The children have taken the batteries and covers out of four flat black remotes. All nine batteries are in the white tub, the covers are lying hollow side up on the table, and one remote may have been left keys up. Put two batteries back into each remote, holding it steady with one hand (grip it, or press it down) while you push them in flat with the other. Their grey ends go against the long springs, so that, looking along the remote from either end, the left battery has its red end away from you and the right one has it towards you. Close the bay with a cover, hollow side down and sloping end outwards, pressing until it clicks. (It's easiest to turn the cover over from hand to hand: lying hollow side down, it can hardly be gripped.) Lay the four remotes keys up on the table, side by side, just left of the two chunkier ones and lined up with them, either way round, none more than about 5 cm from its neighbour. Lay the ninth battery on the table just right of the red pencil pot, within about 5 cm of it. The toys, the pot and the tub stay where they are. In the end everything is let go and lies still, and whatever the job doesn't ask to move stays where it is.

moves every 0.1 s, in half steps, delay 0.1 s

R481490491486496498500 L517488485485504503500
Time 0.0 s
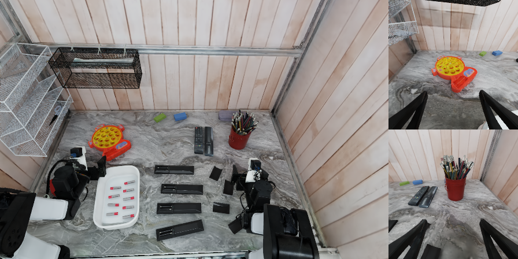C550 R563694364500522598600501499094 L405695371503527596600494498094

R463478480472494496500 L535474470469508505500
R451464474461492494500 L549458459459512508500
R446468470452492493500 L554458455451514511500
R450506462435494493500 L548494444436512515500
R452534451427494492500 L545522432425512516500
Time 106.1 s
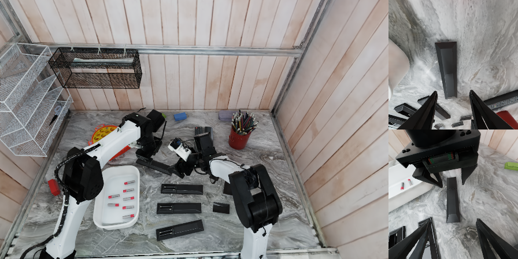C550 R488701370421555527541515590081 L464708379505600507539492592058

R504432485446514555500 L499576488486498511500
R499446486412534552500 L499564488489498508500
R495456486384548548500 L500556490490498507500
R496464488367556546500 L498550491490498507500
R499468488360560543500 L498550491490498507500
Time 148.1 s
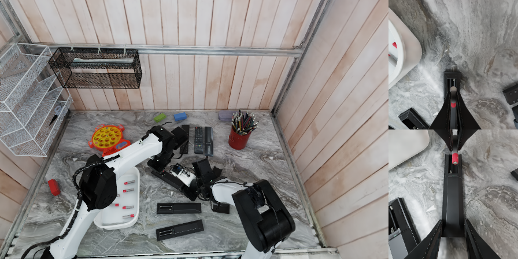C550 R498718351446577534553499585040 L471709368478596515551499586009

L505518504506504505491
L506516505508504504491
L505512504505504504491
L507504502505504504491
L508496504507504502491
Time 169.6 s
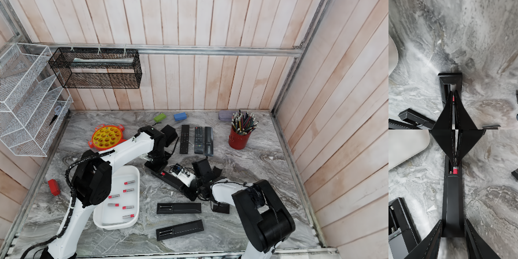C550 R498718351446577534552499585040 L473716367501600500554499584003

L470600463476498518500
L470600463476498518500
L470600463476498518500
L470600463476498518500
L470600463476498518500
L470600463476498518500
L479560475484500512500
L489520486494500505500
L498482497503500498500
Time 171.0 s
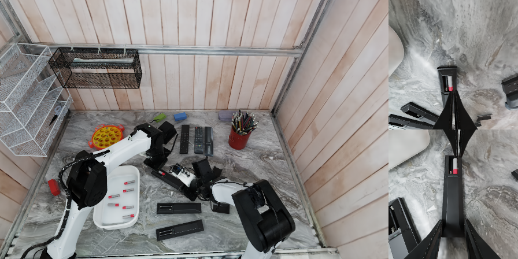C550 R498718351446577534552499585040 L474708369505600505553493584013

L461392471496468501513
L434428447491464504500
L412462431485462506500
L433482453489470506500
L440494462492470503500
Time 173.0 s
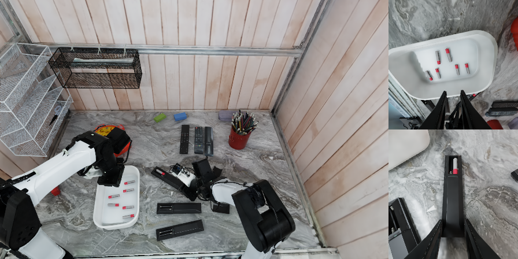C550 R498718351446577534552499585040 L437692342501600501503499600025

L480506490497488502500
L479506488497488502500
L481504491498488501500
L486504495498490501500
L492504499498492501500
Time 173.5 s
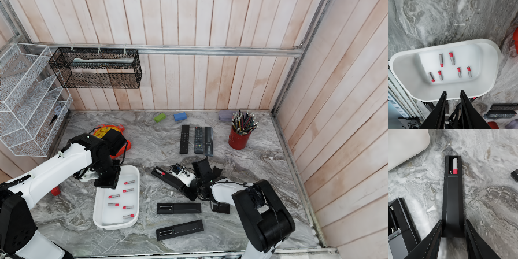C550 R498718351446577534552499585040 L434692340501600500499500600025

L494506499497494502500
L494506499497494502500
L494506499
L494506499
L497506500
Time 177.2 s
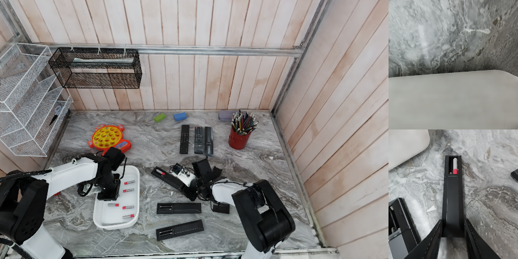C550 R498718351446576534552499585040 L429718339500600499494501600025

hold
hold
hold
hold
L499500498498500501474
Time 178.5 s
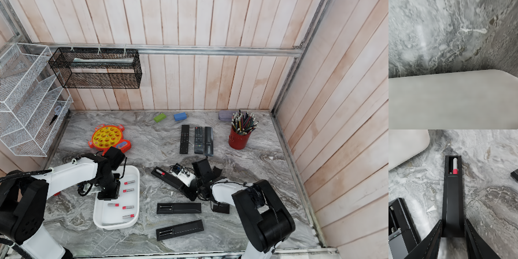C550 R498718351446576534552499585040 L429718339500600498495502600009

L504432505
L504414505503506498491
L504400502501512494491
L503390498500518493491
L501416494500514493491
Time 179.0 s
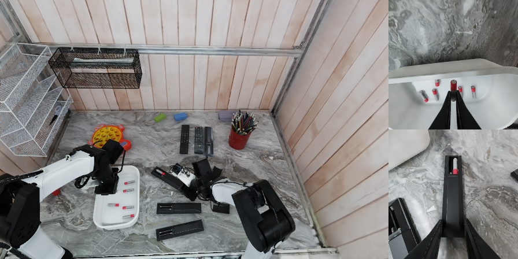C550 R498718351446576534552499585040 L430706341500600499498501600009

L519426496497516492491
L541434505494520492491
L556430516496522491491
L572452524496526488491
L580476518493526490491
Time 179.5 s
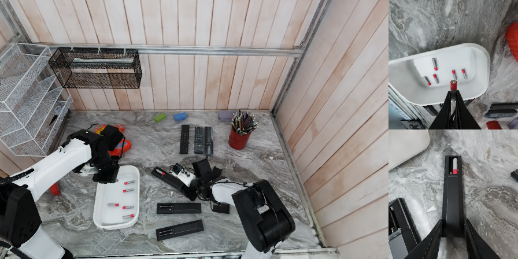C550 R498717351446576534552499585040 L435692346503600501509499600009

L587490523493526490491
L565492514496518491491
L566488519497518490491
L571484522497518490491
L589484536498524487491
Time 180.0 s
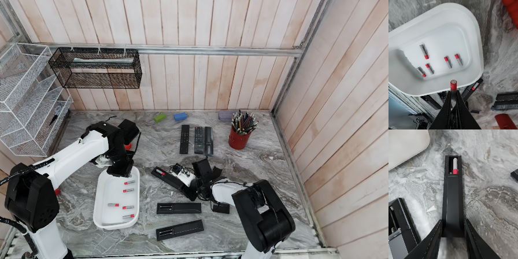C550 R498717351446576534552499585040 L447692352505600497521502598009

L571490519499520488491
L568490515496518488491
L569486516497520490491
L589484534499522486491
L570490518497518490491
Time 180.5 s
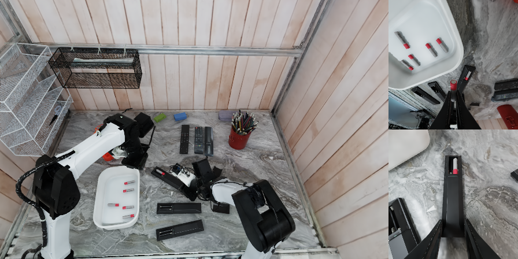C550 R498717351446576534552499585040 L461692360510599497533500594009

L564506510494520489491
L562518509494522489491
L570526518498524487491
L557542510499524488491
L540546500499522488491
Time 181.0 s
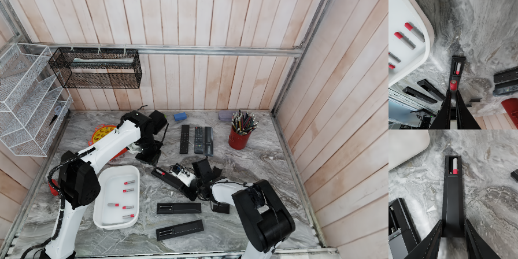C550 R498717351446576534552499585040 L470697364512599494543501590009

L529542499501518487491
L526538501502514486491
L526532505505512486491
L525524507505510486491
L525512507506508488491
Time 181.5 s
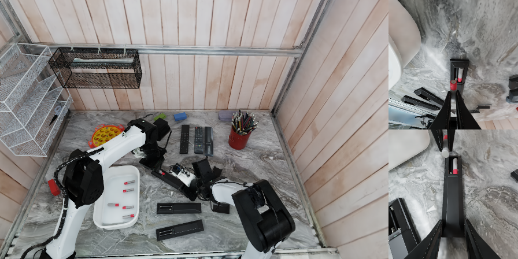C550 R498717351446576534552499585040 L472707363513599490550502586009

L524508505504506489491
L522508503503504490491
L520510503501502492491
L517514500501502492491
L516518498500502493491
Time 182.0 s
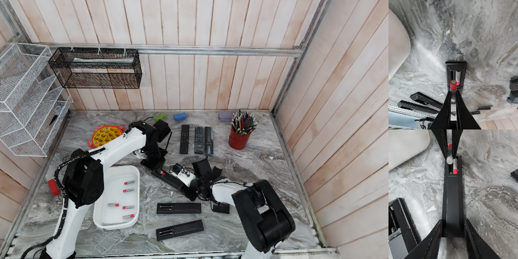C550 R498717351446576534552499585040 L473710364515599492552499585009

L518514497500502493491
L520504500501502492491
L520500500501502492491
L516500498500502493491
L516498498500502493491
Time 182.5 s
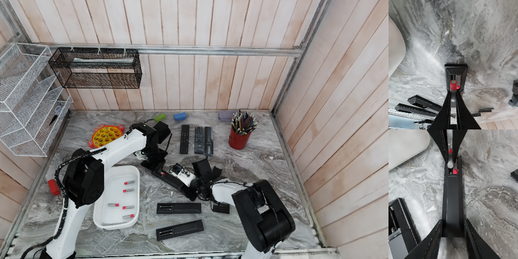C550 R498717351446576534552499585040 L473712365515599492552499585009

L516498498500502493491
L513498498498502494491
L510500497
L506500498
L504500499
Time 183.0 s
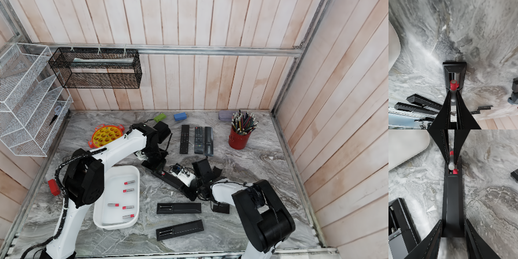C550 R498717351446576534552499585040 L474712364517598492552498585009

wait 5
L501496502
L500496503
L500496503
L500496503
hold
hold
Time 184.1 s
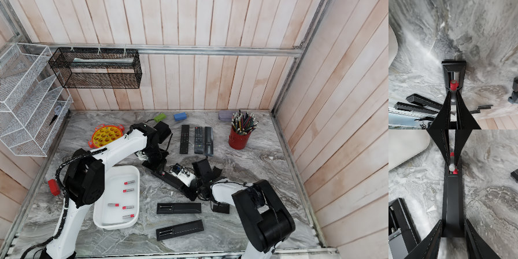C550 R498717351446576534552499585040 L475712364518598491553498585009

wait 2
L498506497
L498512497497500500491
L496516495
L494522495496500501491
L494524495
L492528493494500502491
L494524492494500502491
L495518494
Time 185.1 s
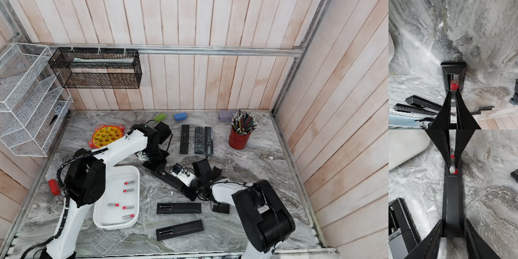C550 R498717351446576534552499585040 L475713364518598491553498585009

L495514494
L496510495
L496508495
L496508495
L496508495
L496508495
L498506497
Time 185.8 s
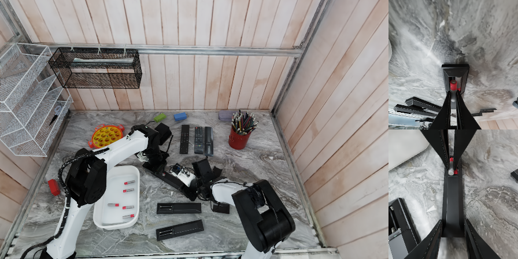C550 R498717351446576534552499585040 L474715363517598489553500585009

hold
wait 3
L495502504
L490502507
L487502509
L486502511
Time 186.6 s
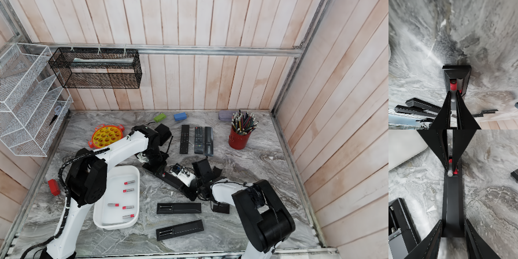C550 R498717351446576534552499585040 L474715363517598489554500584009

L487500509
L489500508
L492500506
L492500506
L492500506
L492500506
L492500506
L494500505
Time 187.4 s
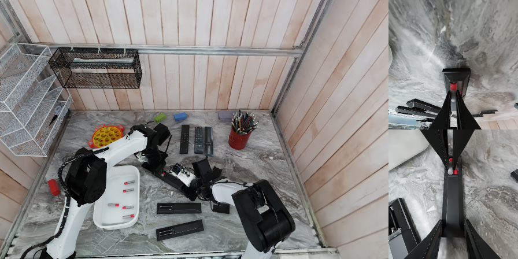C550 R498717351446576534552499585040 L473715364518598488554500584009

L497500502
hold
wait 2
L498500501501500502514
L498500501501500502508
L498500501501500502506
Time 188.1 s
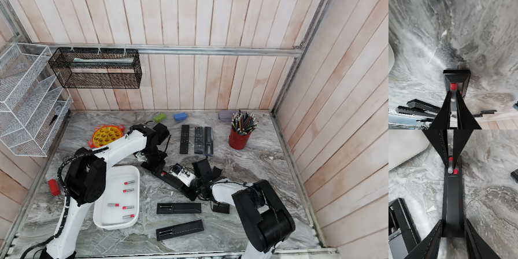C550 R498717351446576535553499585040 L473715364517598488554501584014

L502498503
L504498505
L504498505
L502498503
L506470508508500494500
L508440514516500491500
L508432514516500491500
L510438510520500500500
L511446502524498512500
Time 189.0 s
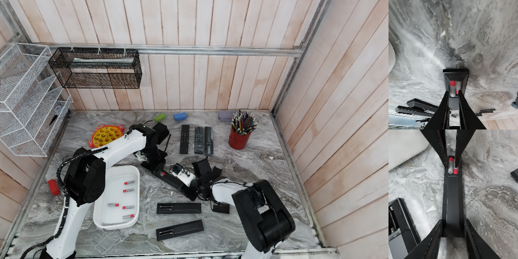C550 R498717351446576535553499585040 L473714365518598491554498584017

L512458496525498521500
L517464493526498525500
L514470492519498519500
L503476498511496512500
L497476502506494505489
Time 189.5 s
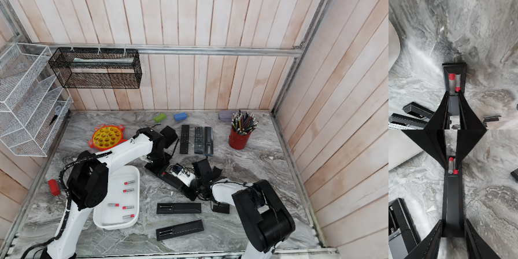C550 R498717351446576535553499585040 L475714364505600500556497583017

L494478502505496504489
L496478501
L496478498
L498478497
L499478496
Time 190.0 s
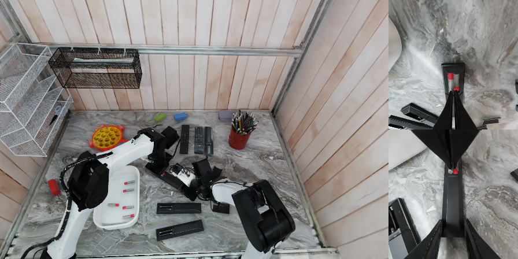C550 R498717351446576535553499585040 L475713364503600503555496584003

L498494494498498501500
L497510492495498504500
L496524491492498506500
L494536489490500507500
L492550486487500509500
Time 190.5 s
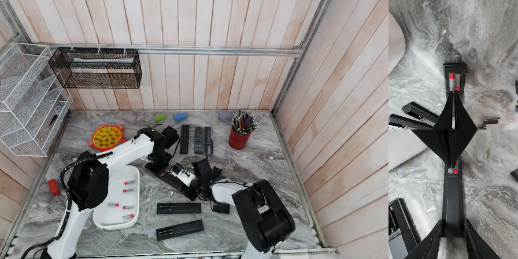C550 R498717351446576535553499585040 L474713364502600502554497584003

L489562481486500511500
L486564478486500511500
L484566475486500511500
L481572471484500512500
L479578468482500513500
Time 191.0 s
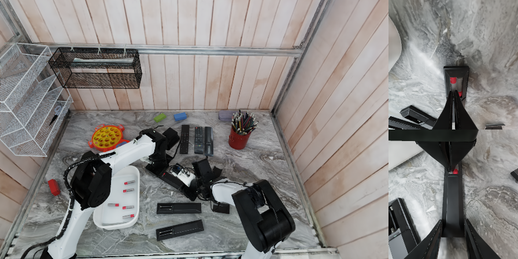C550 R498718351446576535553499585040 L474716364500600500554500584003

L477584465481500514500
L474588465479500515500
L473592463479500515500
L472598459477500517500
L469602458476500518500
L468602457476500518500
L469602458476500518500
L469602458476500518500
L469602458476500518500
L469602458476500518500
L468602457476500518500
L469602458476500518500
L469602458476500518500
L469602458476500518500
L475574466482500513500
L482546476489500508500
L487522482494500505500
L494496492500500500500
L500468500505500496500
L506446508511500492500
R500500500500500500520 L506448508510500493500
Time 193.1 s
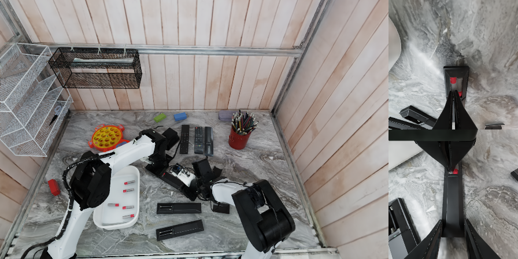C550 R498718351446577534553499585040 L474716364501600501554499584003

R500500500500500500520 L505452506510500493500
R501500502500500500515 L502466503506500495500
L500478500
L500482500
L500482500
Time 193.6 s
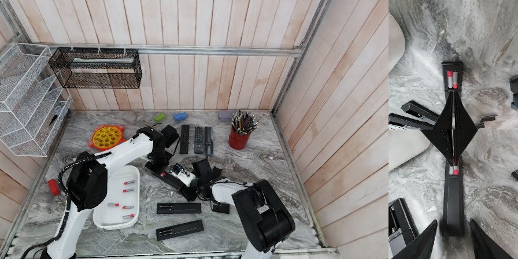C550 R497717351445576534552500585059 L475711365503600504554495584003

R515474494 L500472500
R529450486 L499466498
R528446484 L500472500
R528446484 L500470497501506487540
R529460479 L501466492501514477540
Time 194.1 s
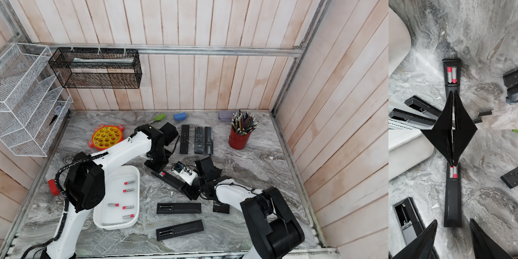C550 R500709350444575536552498585059 L475707365504600505553493584021

R528470477495500496500 L501466487500520463540
R523470483 L504470492503526453539
R516476488 L512480496505530446530
R513484491 L523486498508532444512
R537486480495494486500 L530486497510534443500
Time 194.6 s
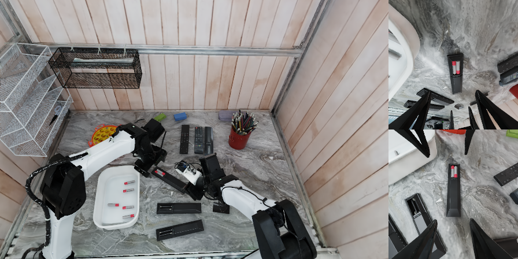C550 R503705347445576535552498585059 L470700361526597504558481579080

R560482471494490475500 L533480498513534441500
R579488462490484463500 L532474499517534438500
R586504454488480454500 L530472500518534437500
R592524447484476447500 L530468500520534436500
R599536439478476444500 L530466500523532436500
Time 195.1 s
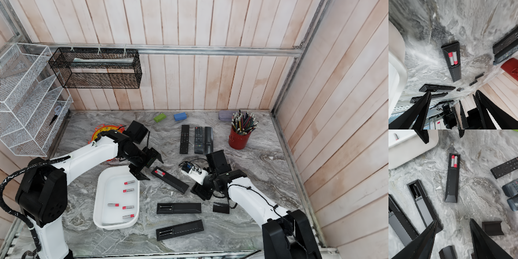C550 R512701344454583530545493589059 L470698358551586502560462570080

R602532440478474444500 L529466496524532435500
R603528441478472444500 L526462495526530434500
R603528441477472445500 L526458495530530433500
R602528440474472445500 L525456497531528435500
R579524449476478458500 L526458501528524447500
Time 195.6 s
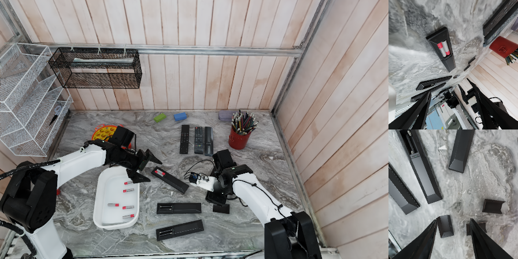C550 R528705336476596517528491595059 L471696356575566501552440560080

R572524452476480461500 L524456502528522450500
R568522455477482465500 L521458502527520453500
R568518457477482465500 L515464497524518455500
R559514462480486470500 L510466497522516462500
R543510468483490477500 L509460496525516457500
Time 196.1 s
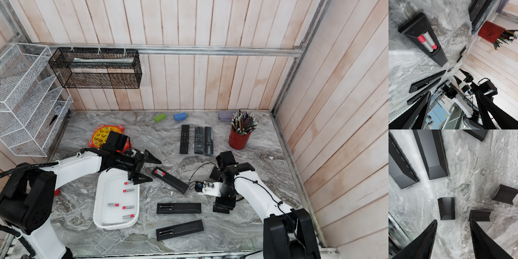C550 R538708331493600507515494599059 L472693355588547501540424551081

R533508473485494483500 L508456491529518449500
R527508475486498488500 L507462492524516455500
R523508478486500488500 L508458494526516454500
R521508477487500489500 L508454494529516451500
R521508477487500489500 L506462491528514454500
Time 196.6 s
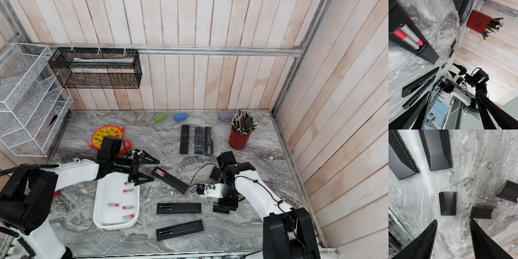C550 R540708331496600505512495599059 L472690354595530501527414543081

R517506480490500490500 L502464489528514454500
R514504485492500493500 L500464490530514453500
R507502490 L499470488528514457500
R504502495 L498472487525512469500
R500500497 L497478485522512479500
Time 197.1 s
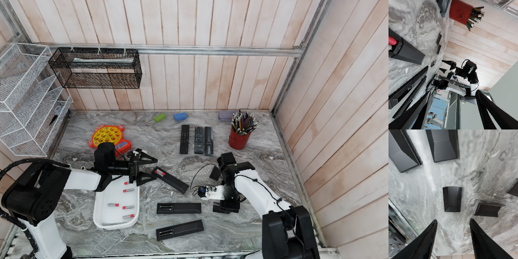C550 R542709328501600500512500599059 L473687353600506501505406534081

L497482485518510487500
L496492488516508491500
L496506488511508494500
L496512488508508497500
L496512491506506498500
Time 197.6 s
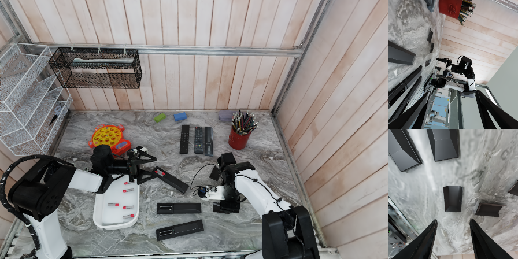C550 R543709328501600500512500599059 L473683353600501499501404530081

L497502492508504497500
L498496497508502497500
L499496498
hold
hold
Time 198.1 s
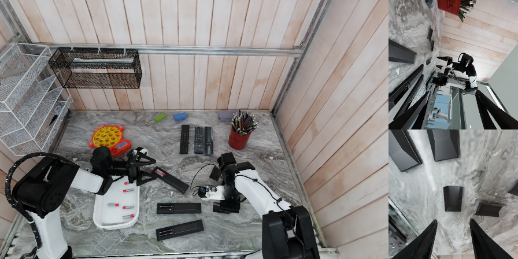C550 R543709328501600500512500599059 L472684351600499497500404526081

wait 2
R498518501
R496530501
R496540501
R497534500
R498528504
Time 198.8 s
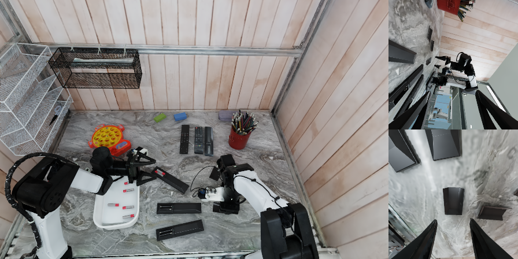C550 R543712327501600499512501599059 L472684351600499497500403526081

R498524504
R497526502
R498528501
R498522501
R498522501
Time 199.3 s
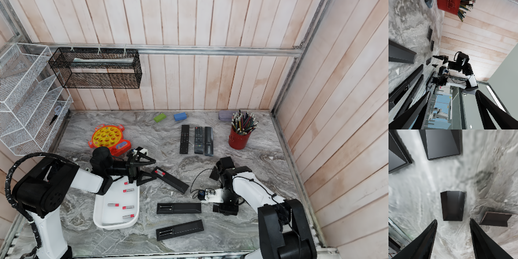C550 R542716328501600500512500599059 L472684351600499497500403526081

R498524501
R499520498
R499516498
R499510498
R499508498
